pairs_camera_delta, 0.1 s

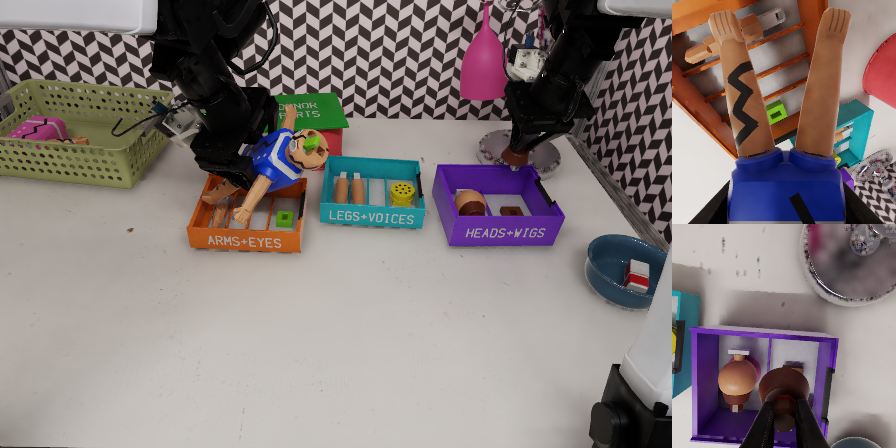R 269 -117 688, -8 52 85, 99 -5 12, 16. L -103 -80 634, 27 53 81, 31 -84 45, 60. Camera 480, 3 -76 -65

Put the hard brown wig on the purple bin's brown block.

R: position x=+10 y=+21 z=+8 rotation rx=-4.6 ry=+3.6 rz=+2.4 grip=-16 | L: position x=+0 y=+0 z=+0 rotation rx=+0.1 ry=+0.1 rz=+0.1 grip=-41
